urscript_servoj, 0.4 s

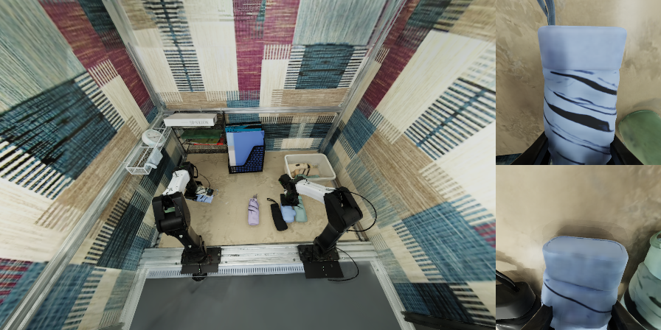R joints 24 98 58 -50 0 26, 259 -186 21, -1 0 -100, -3 -100 0, 45. L joints 11 97 75 -66 0 112, 301 364 93, -1 0 -100, -98 18 1, 48. Camera -112 59 889, 63 -1 -78, -2 -100 -1
servoj([0.4271, 1.7174, 1.0159, -0.8676, -0.0021, 0.4519]) # right
rq_move(125) # right
servoj([0.1912, 1.6992, 1.3019, -1.1606, 0.0025, 1.9558]) # left
rq_move(118) # left

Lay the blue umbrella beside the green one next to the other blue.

servoj([0.4634, 1.5924, 1.0822, -1.0645, 0.0001, 0.4783]) # right
rq_move(157) # right
rq_move(159) # left
